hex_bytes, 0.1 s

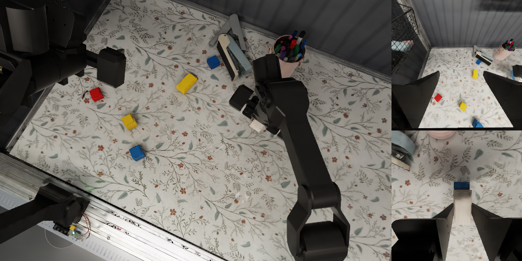R 187 670 227, 13 98 16, 81 -1 -59, 28. L -192 447 308, 32 63 71, 92 -1 -40, 86. Camera 743, 0 96 27, 100 0 0

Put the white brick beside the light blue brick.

75C70181882980B750FFF800800800800800800000
